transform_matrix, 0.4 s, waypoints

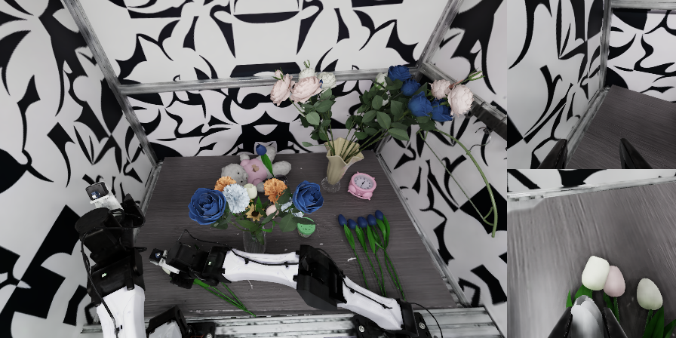R 176 337 80, 24 67 -70, 96 -26 8, 20. L 278 436 325, 88 41 -23, 43 -90 0, 41. Camera -75 68 824, 67 0 -74, -4 -100 -3
right matrix: 0.125 0.963 0.238 0.176 0.697 -0.256 0.670 0.337 0.706 0.082 -0.704 0.080; gripper: 0.020
left matrix: 0.202 0.426 0.882 0.278 0.100 -0.905 0.414 0.436 0.974 0.004 -0.226 0.325; gripper: 0.041

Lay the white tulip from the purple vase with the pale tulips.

right matrix: 0.147 0.965 0.217 0.176 0.650 -0.260 0.714 0.370 0.745 0.036 -0.666 0.042; gripper: 0.018
left matrix: 0.203 0.419 0.885 0.279 0.097 -0.908 0.408 0.436 0.974 0.003 -0.225 0.325; gripper: 0.040
